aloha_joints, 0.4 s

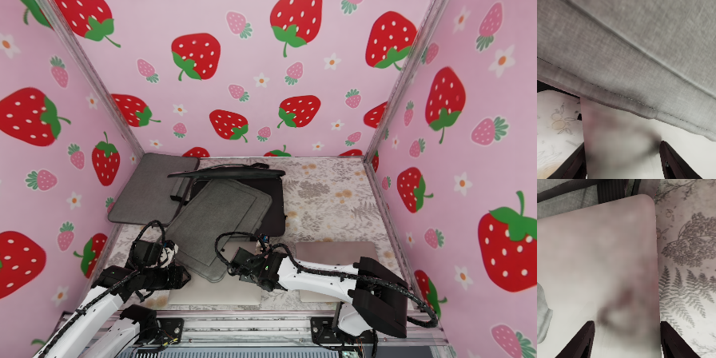R joints 67 85 52 -35 13 72, 163 -24 70, 35 24 -91, -9 -95 -29, 61. L joints -14 43 28 -55 14 -18, 143 228 63, 25 -32 -91, -3 -95 33, 62. Camera -92 -88 879, 63 1 -78, 0 -100 -2
[-0.243, 0.748, 0.484, -0.966, 0.243, -0.314, 0.68, 1.172, 1.489, 0.908, -0.615, 0.228, 1.262, 0.66]

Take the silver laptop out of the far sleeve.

[-0.234, 0.699, 0.492, -0.913, 0.296, -0.295, 0.67, 1.186, 1.482, 0.916, -0.540, 0.266, 1.287, 0.65]
